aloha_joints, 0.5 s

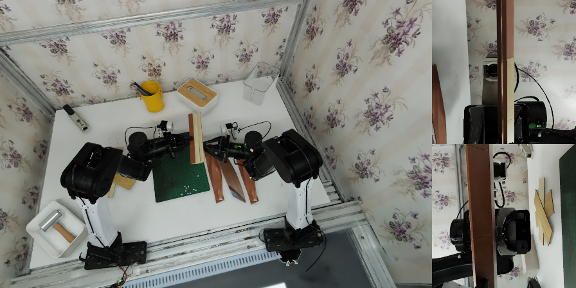R joints 21 118 37 78 -54 91, 333 -26 129, 26 96 -3, -5 -2 -100, 25. L joints -19 118 43 74 56 -91, 362 30 141, 26 -96 -1, 3 -1 100, 4. Camera -96 -36 877, 50 -3 -86, -9 -100 -1
[-0.336, 2.057, 0.751, 1.286, 0.969, -1.582, 0.05, 0.362, 2.052, 0.638, 1.362, -0.934, 1.597, 0.28]

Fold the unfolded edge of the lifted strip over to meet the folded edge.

[-0.335, 2.057, 0.751, 1.286, 0.968, -1.582, 0.00, 0.364, 2.048, 0.644, 1.385, -0.943, 1.599, 0.30]
